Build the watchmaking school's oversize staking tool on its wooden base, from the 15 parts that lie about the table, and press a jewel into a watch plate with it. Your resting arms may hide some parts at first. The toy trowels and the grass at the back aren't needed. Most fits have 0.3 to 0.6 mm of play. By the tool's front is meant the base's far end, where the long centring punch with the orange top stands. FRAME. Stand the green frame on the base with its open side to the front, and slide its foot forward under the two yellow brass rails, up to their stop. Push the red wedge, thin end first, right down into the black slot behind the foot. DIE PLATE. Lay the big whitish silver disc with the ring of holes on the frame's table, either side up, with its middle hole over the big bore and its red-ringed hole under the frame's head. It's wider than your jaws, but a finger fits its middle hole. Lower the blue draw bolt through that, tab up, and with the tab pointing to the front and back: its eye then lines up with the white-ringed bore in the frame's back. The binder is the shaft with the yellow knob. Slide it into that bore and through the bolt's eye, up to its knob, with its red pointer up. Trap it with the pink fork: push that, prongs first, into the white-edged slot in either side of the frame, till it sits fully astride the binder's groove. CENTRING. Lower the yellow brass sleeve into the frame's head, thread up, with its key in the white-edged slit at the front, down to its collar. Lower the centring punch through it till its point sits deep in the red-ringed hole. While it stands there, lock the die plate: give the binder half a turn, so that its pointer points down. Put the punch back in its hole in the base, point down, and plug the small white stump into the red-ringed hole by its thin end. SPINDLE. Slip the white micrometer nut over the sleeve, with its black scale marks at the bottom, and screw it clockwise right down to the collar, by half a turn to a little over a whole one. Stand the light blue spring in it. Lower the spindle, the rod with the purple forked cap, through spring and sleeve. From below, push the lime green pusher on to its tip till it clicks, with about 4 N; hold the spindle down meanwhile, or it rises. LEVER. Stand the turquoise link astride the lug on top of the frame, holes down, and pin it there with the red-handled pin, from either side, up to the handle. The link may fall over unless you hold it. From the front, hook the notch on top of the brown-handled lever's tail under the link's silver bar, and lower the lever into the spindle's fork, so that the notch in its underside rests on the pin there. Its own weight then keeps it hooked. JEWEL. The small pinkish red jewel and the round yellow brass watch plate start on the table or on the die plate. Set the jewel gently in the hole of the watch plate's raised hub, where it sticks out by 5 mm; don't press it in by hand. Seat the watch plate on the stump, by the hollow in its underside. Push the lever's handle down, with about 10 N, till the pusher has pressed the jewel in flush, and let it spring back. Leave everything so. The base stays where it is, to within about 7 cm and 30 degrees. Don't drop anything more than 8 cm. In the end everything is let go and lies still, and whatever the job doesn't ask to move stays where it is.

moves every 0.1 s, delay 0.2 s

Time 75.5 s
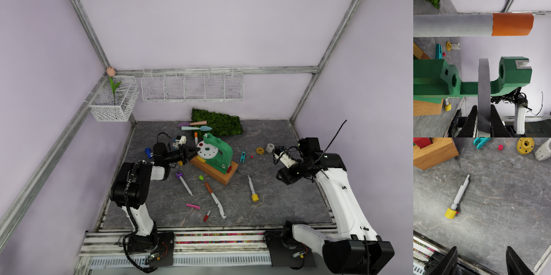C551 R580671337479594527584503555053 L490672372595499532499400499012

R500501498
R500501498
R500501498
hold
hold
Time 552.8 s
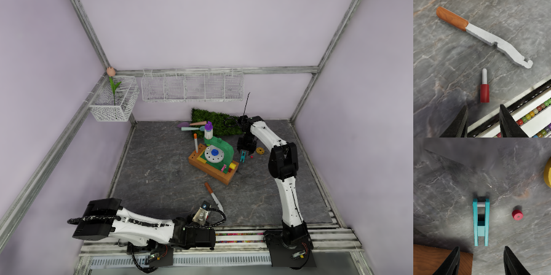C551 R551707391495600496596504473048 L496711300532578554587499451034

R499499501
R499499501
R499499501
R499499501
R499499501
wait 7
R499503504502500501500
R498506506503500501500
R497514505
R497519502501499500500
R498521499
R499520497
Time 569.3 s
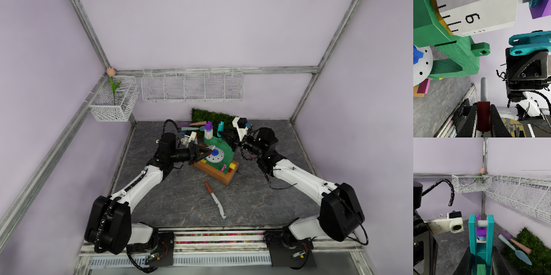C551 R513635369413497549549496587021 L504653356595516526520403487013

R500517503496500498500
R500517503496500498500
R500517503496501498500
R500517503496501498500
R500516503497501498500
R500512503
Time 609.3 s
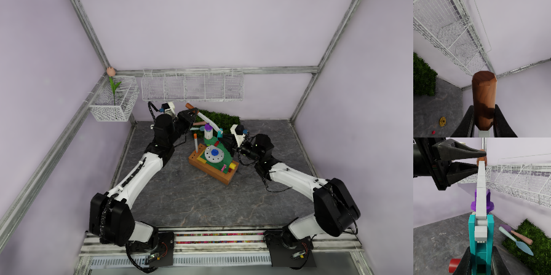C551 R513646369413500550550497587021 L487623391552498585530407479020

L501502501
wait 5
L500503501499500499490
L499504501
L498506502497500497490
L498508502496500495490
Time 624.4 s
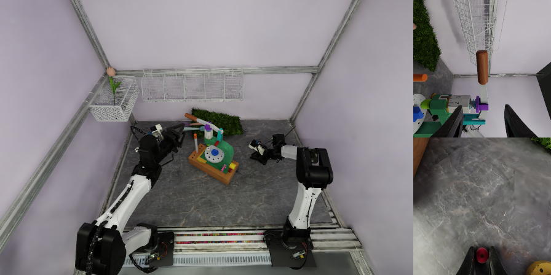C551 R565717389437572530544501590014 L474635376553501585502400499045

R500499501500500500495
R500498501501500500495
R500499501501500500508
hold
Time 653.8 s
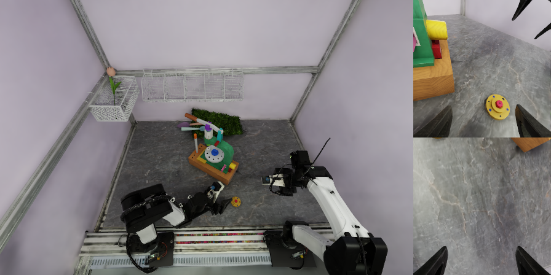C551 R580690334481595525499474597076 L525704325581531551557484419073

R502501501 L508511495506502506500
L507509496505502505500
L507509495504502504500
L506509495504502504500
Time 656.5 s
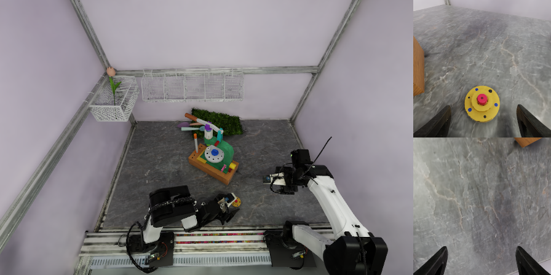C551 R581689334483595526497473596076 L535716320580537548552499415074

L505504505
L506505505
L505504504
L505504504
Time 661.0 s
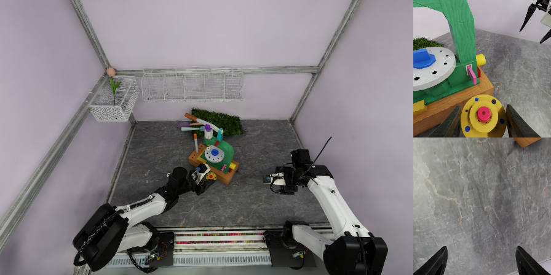C551 R581689334483595526497473596076 L502682345583530547549497413049

L492481506503508497500
L493486512503507497500
L491488520503506497500
L486488529503504497500
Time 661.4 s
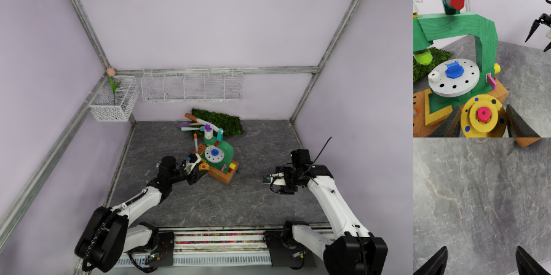C551 R581689334483595526497473596076 L498677349586525544546498411049

L486487532505504497500
L491486528506505497500
L494489524506505497500
L495490519505504498500
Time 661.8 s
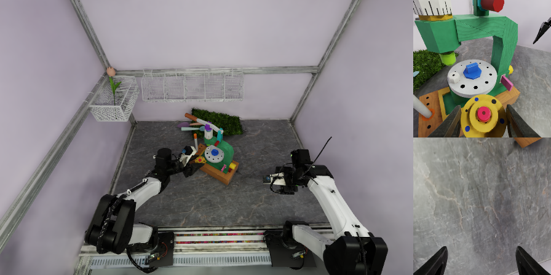C551 R581689334483595526497473596076 L491677361586524545547496412049

L497490515505503498500
L498490513505503498500
L499492511504502499500
L499493510503501499500
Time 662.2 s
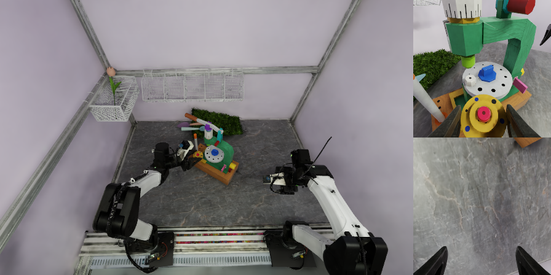C551 R581689334483595526497473596076 L489678368587522544546497411049

L499493509503501499500
L499493509503501499500
L498494509
L498493508503501500500
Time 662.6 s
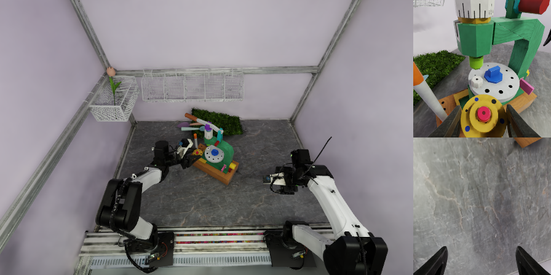C551 R581689334483595526497473596076 L488678370587522545546496412049

L500492506
L501492503
L501494501
L501495500
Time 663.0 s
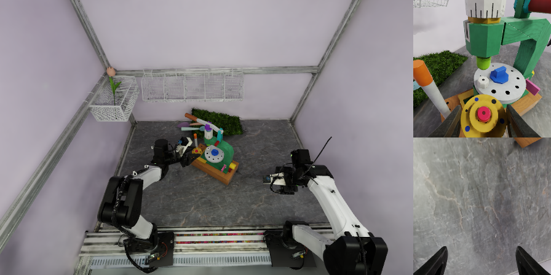C551 R581689334483595526497473596076 L488678372586522545547498412049

L501495500
L501495500
L501496500
L501497500
hold
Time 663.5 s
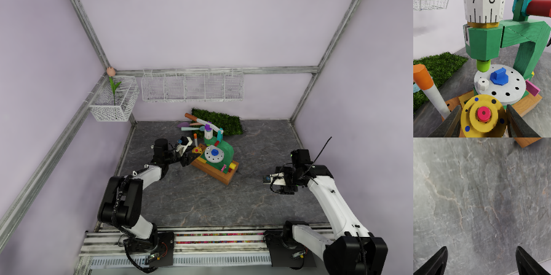C551 R581689334483595526497473596076 L488677372587521545546499411049

hold
hold
hold
hold
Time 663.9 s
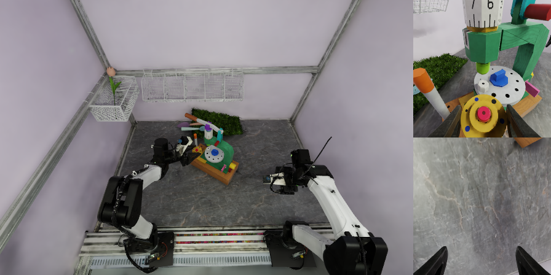C551 R581689334483595526497473596076 L488676372587521544546499411049

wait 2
L503501500
L506501501
L505501501
L506502503
L508503504500499499500
L510504505
L510503507
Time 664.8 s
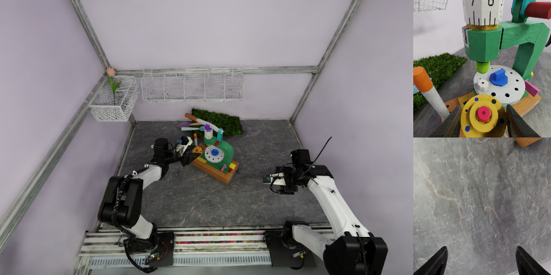C551 R581689334483595526497473596076 L489677372587521544545498411049

L509501508
L509499508
L509499508
L509499507
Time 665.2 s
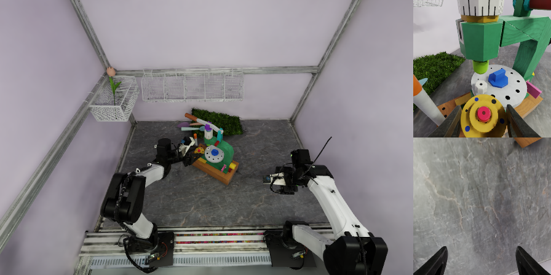C551 R581689334483595526497473596076 L491679373588522543545498411049

L509500508
L510499508
L510499508
L510498508
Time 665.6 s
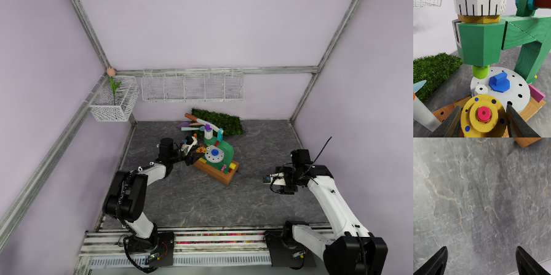C551 R581689334483595526497473596076 L494679375588522543544498410049

L510498508
L509498508
L510499508
L510499507
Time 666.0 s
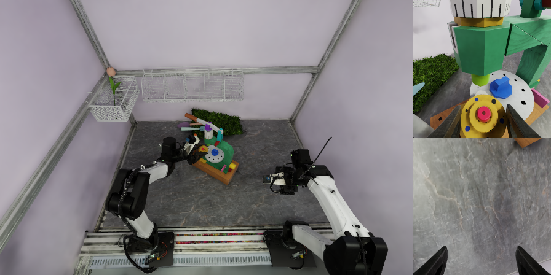C551 R581689334483595526497473596076 L496679376588521543544498410049

L509499507
L509498507
L508498508
L509499507
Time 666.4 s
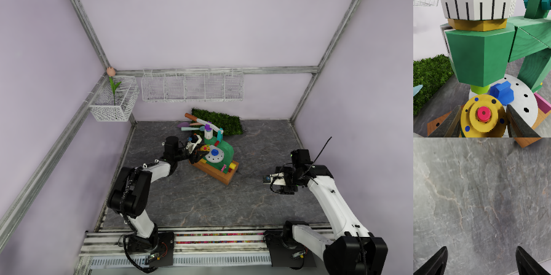C551 R581689334483595526497473596076 L499679377588522543544498410049

L509499507
L508499506
L506498506
L504498505
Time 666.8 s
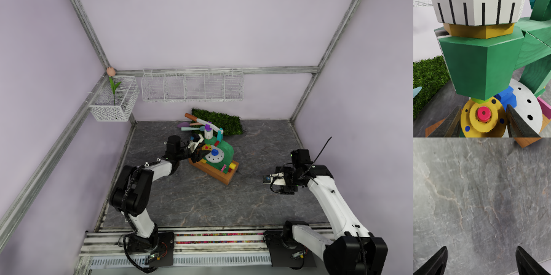C551 R581689334483595526497473596076 L501679378588522543544498410049

L503499504
L503499503
L503499503
L503499502
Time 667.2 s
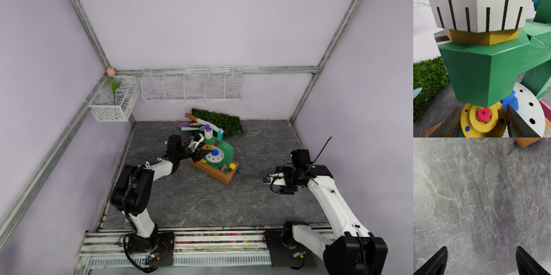C551 R581689334483595526497473596076 L501679379587522544545499411049

L502499502
hold
hold
hold
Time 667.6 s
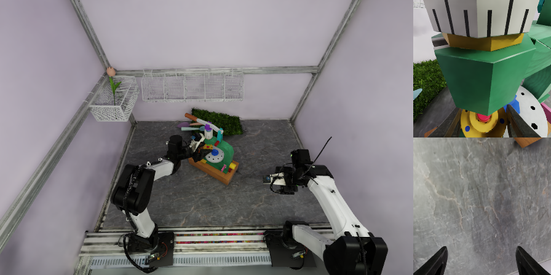C551 R581689334483595526497473596076 L502679380587521545546499411049

hold
hold
L500501499
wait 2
L500503499
L500503499
L500504499
L500504499
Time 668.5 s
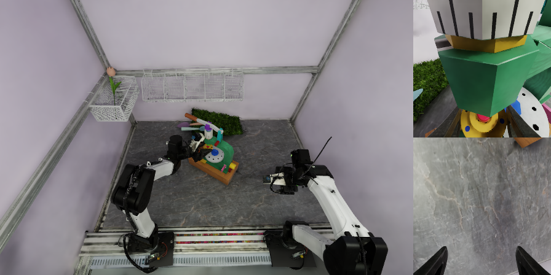C551 R581689334483595526497473596076 L502679380587521545546499411049

L500504499
L500504499
L500503498
L500503498
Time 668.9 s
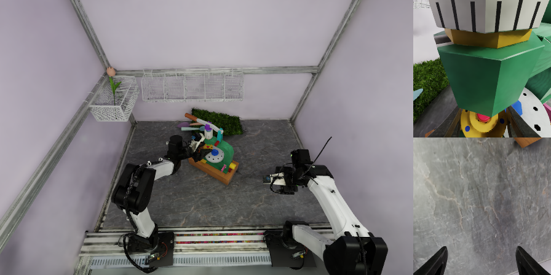C551 R581689334483595526497473596076 L502680380587520545546499411049

L500503498
L500503498
L500503498
L499503498
L499503498
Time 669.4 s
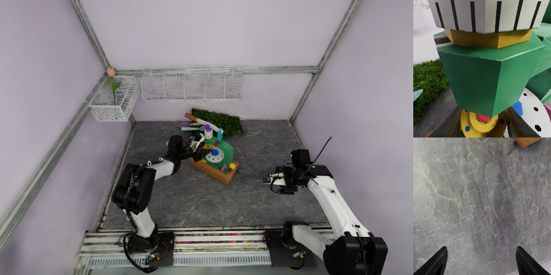C551 R581689334483595526497473596076 L502680380587520545546499411049

L499503498
L499503498
hold
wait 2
L500501500499501500527
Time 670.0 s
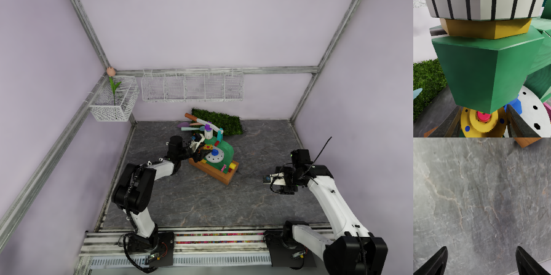C551 R581689334483595526497473596076 L502680380587520545546499411049

L500501500499501500527
L500500499499501500515
hold
hold
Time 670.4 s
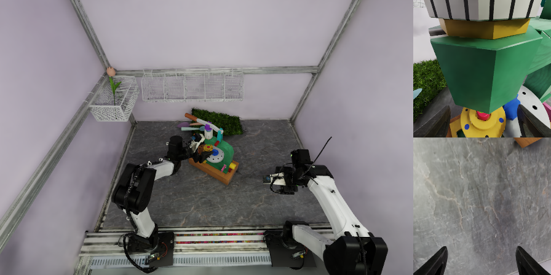C551 R581689334483595526497473596076 L502680380587520545546499411075

hold
hold
hold
hold
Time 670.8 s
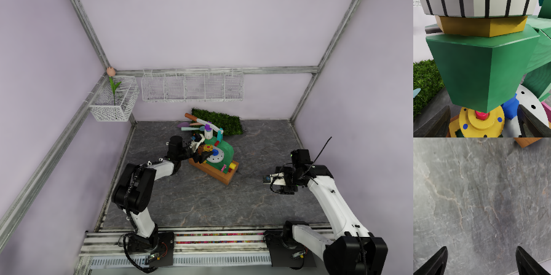C551 R581689334483595526497473596076 L502680379587521544545498411075

hold
L500498501
L500498501
L500498501
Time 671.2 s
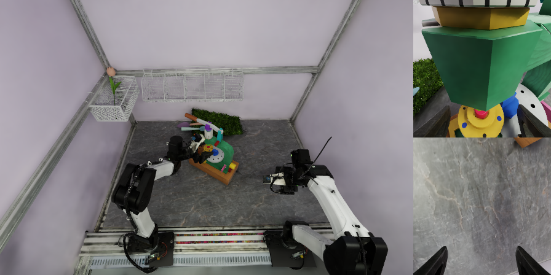C551 R581689334483595526497473596076 L502681379587521544545497411075

L501498501
L501498501
L500498501
L500498502
L500498502
L501498501
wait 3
L497500500
L494500500
L491499497
L488499494
L484498491
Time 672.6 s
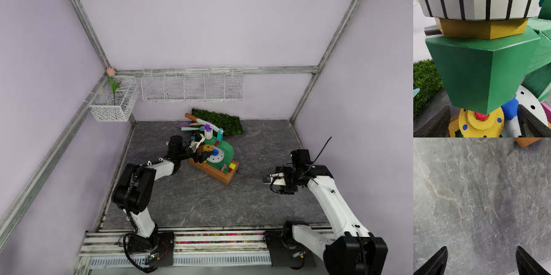C551 R581689334483595526497473596076 L502680379588521544545498411075

L483498487
L481498483499500501500
L479498481498500501500
L478494479497499502495
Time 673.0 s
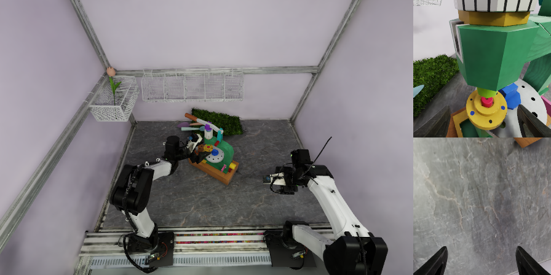C551 R581689334483595526497473596076 L497680378587521544546498411075

L478491478495498503495
L482485478495497504490
L485482478494497504490
L486483480493495505490
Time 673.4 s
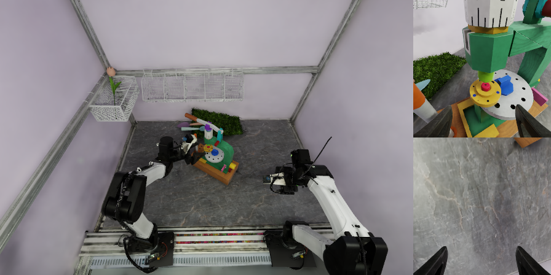C551 R581689334483595526497473596076 L491674374586523546548498412065

L485483484492494506490
L483477491492491508490
L482471496493489510490
L482467499492488511490
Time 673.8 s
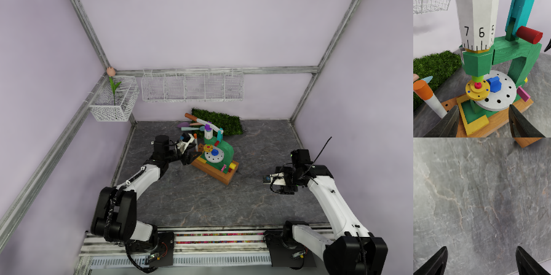C551 R581689334483595526497473596076 L488666370582529548552496415049

L482466500491487513490
L482467503490487513490
L481468504490486514490
L481472505489486514490
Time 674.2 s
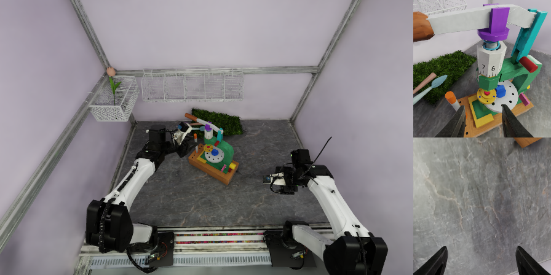C551 R581689334483595526497473596076 L484649373573538557561499421034

L483479507488487514490
L484485507487488513490
L485487507487488513490
L486489505488489512490
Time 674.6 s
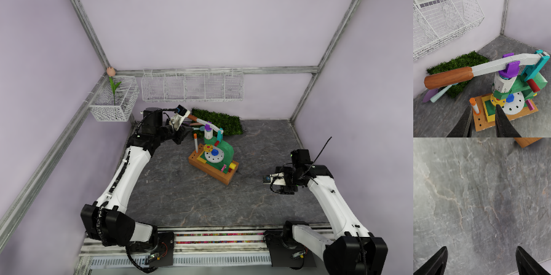C551 R581689334483595526497473596076 L481636378564545562569503428021

L487490505490489511491
L487494505490489511493
L487495508490489511495
L491503514491489510495
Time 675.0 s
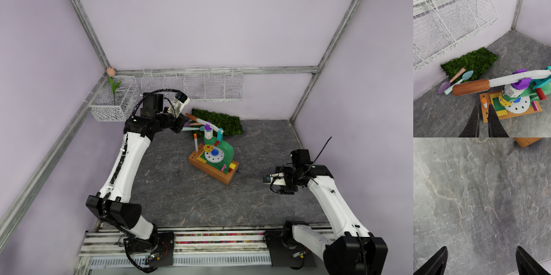C551 R581689334483595526497473596076 L478627382553553566575506434005

L494511516492490509500
L496518515492491508500
L497517515493491506500
L498512512495493504500
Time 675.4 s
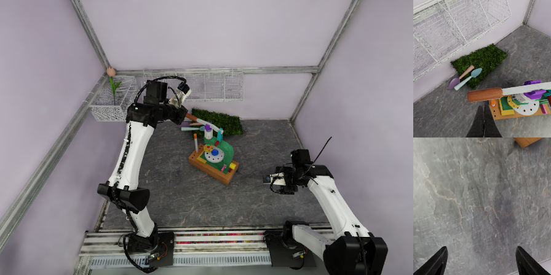C551 R581689334483595526497473596076 L478625389544560567578511439000

L499509508497495502505
L500507506498496501500
L501506506498497501500
L503506508498497500500
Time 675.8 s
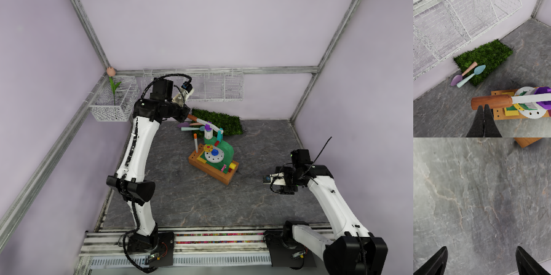C551 R581689334483595526497473596076 L478627392540562567580512441000

L503507509498497500500
L502507506498497500500
L500505503498497500500
L499503501
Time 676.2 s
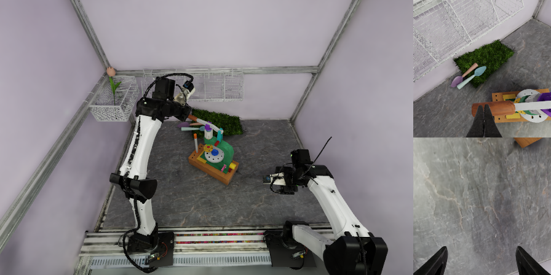C551 R581689334483595526497473596076 L480629395540563567580512441000

L499502500
L499504500
L499504500
L499504500
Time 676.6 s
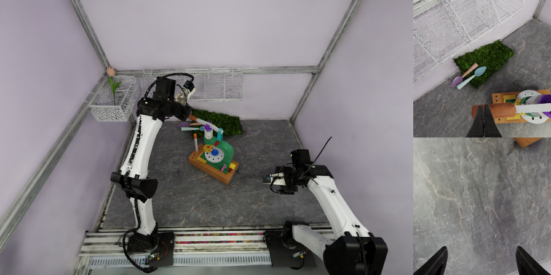C551 R581689334483595526497473596076 L480628395540562567581512442000

L499504500
L499503500
L500503500
L500503500
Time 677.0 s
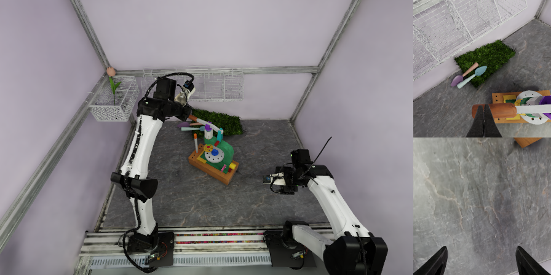C551 R581689334483595526497473596076 L479629395538563568582511443000

L500502500
L500502500
L500502500
L500502500
L500502501
hold
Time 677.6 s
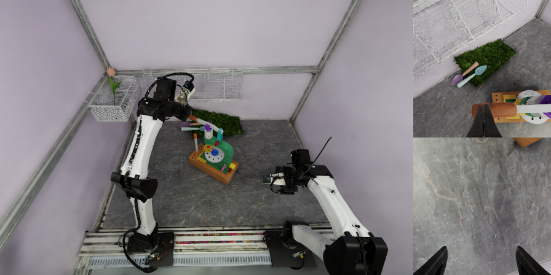C551 R581689334483595526497473596076 L479629395538563567582511444000

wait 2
L501502500
L501504500
L501506501
L501500501503501499500
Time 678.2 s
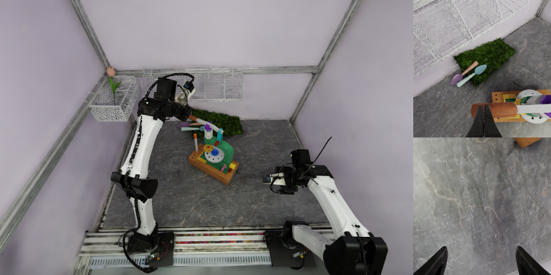C551 R581689334483595526497473596076 L479633395537566565582510443000

L501493500506501499500
L500487497507501498500
L500485496507501498500
L500486496506501498500
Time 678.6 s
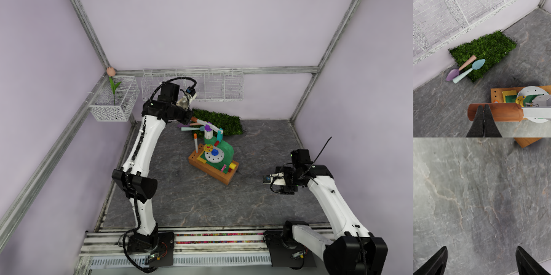C551 R581689334483595526497473596076 L480638396537568563582509443000

L500489497505501499500
L500490496505501499500
L499492496504501499500
L499492495504501499500
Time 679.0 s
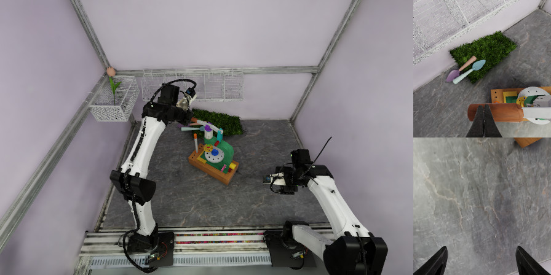C551 R581689334483595526497473596076 L480639396537567564582509443000

L499491495504501499500
L498492495504500499500
L497493496503500499500
L496493496
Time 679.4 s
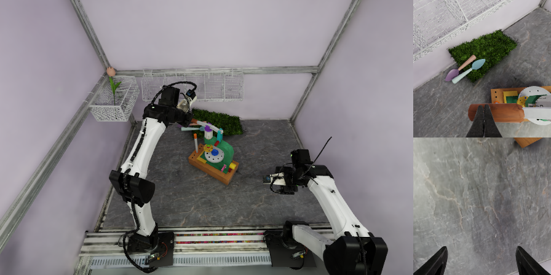C551 R581689334483595526497473596076 L480641396537567564582509443000

L496494496
L498496495502500500500
L498498494
L498501494
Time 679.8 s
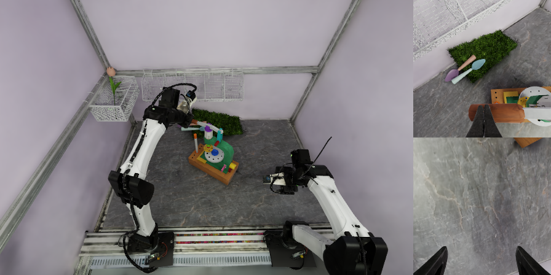C551 R581689334483595526497473596076 L480642396537566565582510443000

L497504494500500501500
L497505494
L497508494497500501500
L496511493496500502500
